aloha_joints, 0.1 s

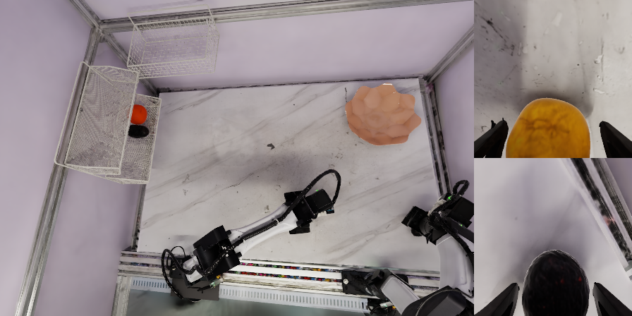R joints -36 79 39 -36 6 -3, 195 -463 26, 12 -22 -97, -56 -82 11, 75. L joints -60 123 96 -60 -3 22, 218 -53 34, 7 0 -100, -99 -13 -7, 89. Camera 146 -1 977, 27 17 -95, 5 -99 -16
[-1.053, 2.142, 1.670, -1.049, -0.061, 0.391, 0.96, -0.634, 1.384, 0.675, -0.628, 0.101, -0.051, 0.81]

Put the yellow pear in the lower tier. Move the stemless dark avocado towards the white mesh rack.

[-1.053, 2.142, 1.670, -1.049, -0.061, 0.391, 0.92, -0.634, 1.384, 0.675, -0.628, 0.101, -0.051, 0.76]
